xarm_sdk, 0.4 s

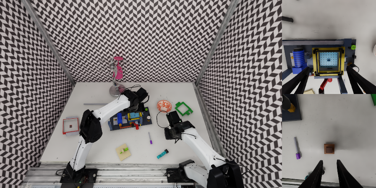R 212 -243 75, 26 3 -96, 9 -100 -1, 36. L 376 -6 102, 29 4 -96, 17 -99 1, 89. Camera -107 -60 880, 63 0 -77, 0 -100 -1
right.set_servo_cartesian([212.3, -243.4, 74.5, -179.4, -15.2, 4.8])
right.set_gripper_position(338)
left.set_servo_cartesian([376.1, -6.2, 101.9, 179.4, -17.1, 10.1])
left.set_gripper_position(842)

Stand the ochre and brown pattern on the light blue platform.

right.set_servo_cartesian([219.4, -242.7, 49.3, -179.9, -15.3, 4.9])
right.set_gripper_position(346)
left.set_gripper_position(849)
